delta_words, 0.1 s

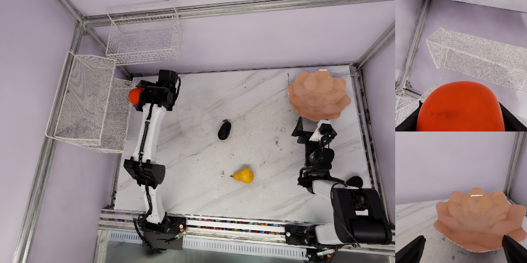R 322 854 273, 16 10 98, 98 6 -16, 93. L -368 729 377, -85 42 30, -20 26 -94, 71. Camera 977, -16 95 28, 99 16 0

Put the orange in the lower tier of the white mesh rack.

R right 0 L left 47 down 7 away 17 tipnear 1 cw 1 tipright 6 close 41
